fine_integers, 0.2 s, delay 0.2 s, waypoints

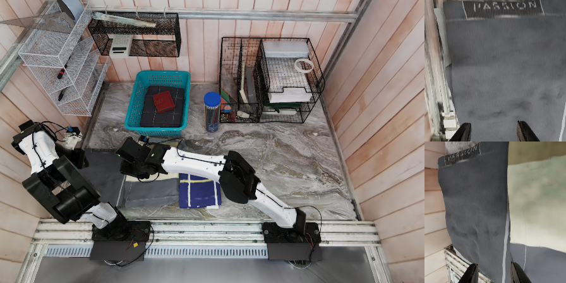R 197 293 106, 20 61 -76, -1 -78 -63, 29. L 207 467 123, 20 -6 -98, 0 -100 6, 40. Camera -182 -14 909, 53 0 -85, 1 -100 1
19661,29254,10632,-24512,1037,-2426,2868,20721,46717,12298,30685,118,3037,3958

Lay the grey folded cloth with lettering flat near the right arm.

20352,32094,6471,-24513,993,-2403,2806,20172,49642,6421,30698,243,3107,4034
